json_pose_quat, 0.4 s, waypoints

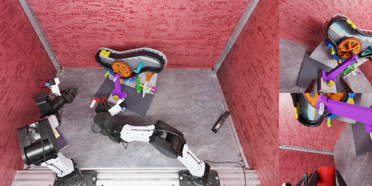R 356 187 181, 97 22 -10, -4 -26 -96, 24. L 419 346 202, 84 -54 -9, -36 -67 65, 35. Camera -132 21 962, 57 -3 -82, -1 -100 3
{"right": {"position": [0.356, 0.187, 0.181], "rotation": [0.468, -0.632, 0.386, -0.481], "gripper": 0.024}, "left": {"position": [0.419, 0.346, 0.202], "rotation": [0.401, 0.737, 0.052, 0.541], "gripper": 0.035}}

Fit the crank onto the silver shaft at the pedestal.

{"right": {"position": [0.421, 0.159, 0.201], "rotation": [0.533, -0.538, 0.461, -0.462], "gripper": 0.000}, "left": {"rotation": [0.401, 0.737, 0.051, 0.542], "gripper": 0.034}}
